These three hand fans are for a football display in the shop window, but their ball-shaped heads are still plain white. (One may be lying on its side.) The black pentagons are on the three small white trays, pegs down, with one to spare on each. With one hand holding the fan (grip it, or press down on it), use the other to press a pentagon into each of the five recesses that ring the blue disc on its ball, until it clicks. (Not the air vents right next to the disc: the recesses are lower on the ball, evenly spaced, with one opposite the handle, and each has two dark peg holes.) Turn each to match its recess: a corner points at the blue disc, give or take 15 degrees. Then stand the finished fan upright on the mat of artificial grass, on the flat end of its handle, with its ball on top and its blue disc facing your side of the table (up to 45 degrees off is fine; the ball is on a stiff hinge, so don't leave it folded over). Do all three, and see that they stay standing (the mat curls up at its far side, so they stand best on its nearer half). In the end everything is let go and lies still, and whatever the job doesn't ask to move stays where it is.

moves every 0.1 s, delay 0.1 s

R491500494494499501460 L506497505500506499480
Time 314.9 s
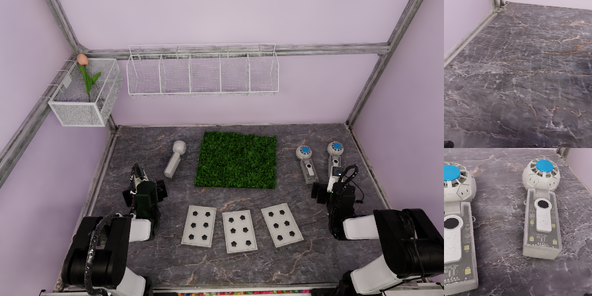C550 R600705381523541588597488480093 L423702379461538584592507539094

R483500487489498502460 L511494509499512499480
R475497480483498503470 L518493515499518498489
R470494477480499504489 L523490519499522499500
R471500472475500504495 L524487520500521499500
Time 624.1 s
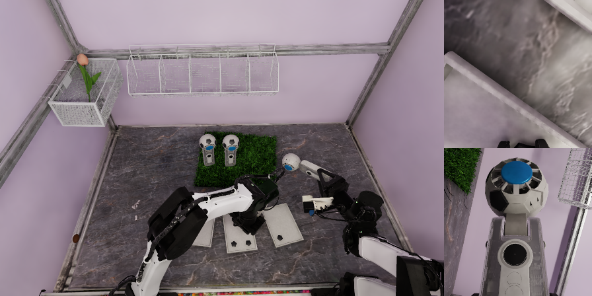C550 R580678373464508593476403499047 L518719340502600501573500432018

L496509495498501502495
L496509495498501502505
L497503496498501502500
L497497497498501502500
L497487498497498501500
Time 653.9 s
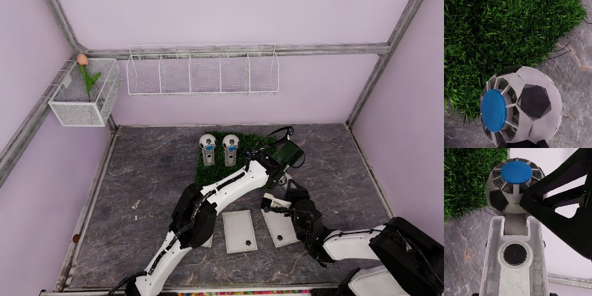C550 R557691370497522598501402522047 L545691386517578560556443559018

R500497500 L498505507
R500497500 L500503503
R500497500 L501499499
R500497500 L502498498
R500498500 L502496498
R500497500 L502496498
R500497500 L502496498
R500498500 L502497498
L502498498
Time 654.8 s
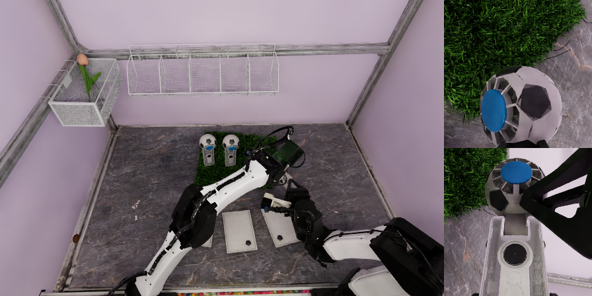C550 R558691370498521598502402521047 L546691386517578560556442559018

L501498498
L501498498
L501499499
hold
hold
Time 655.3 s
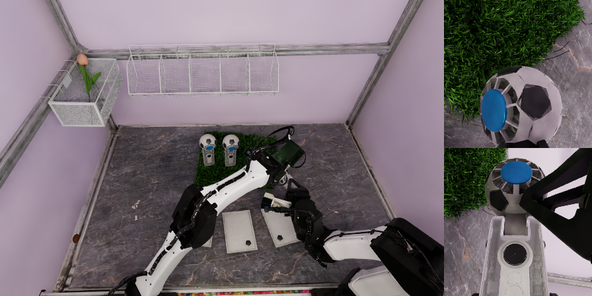C550 R558691370498521598502402521047 L546691386516578561556442559018

hold
hold
hold
L500499499500500500527
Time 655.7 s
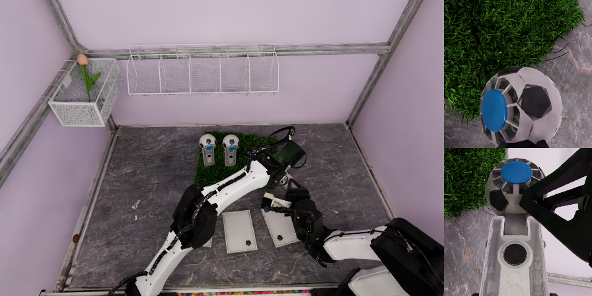C550 R558691370498521598502402521047 L546691386516578561556442560018

L499498498500500500527
L498493494500501500517
R502501500 L497488490
R502501500 L497486487
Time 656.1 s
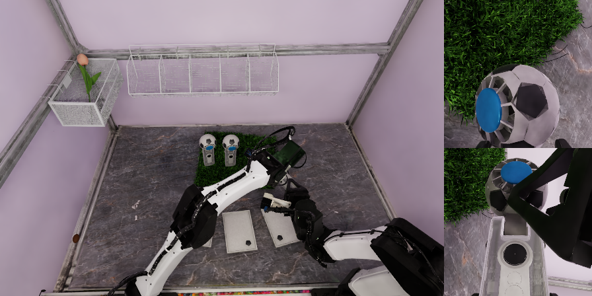C550 R557691370496521598502402521047 L545690387515577562555442560044

R502502500 L496482485
R502501500 L495479483
R502501500 L493474482
R502501500 L492468480499502499500
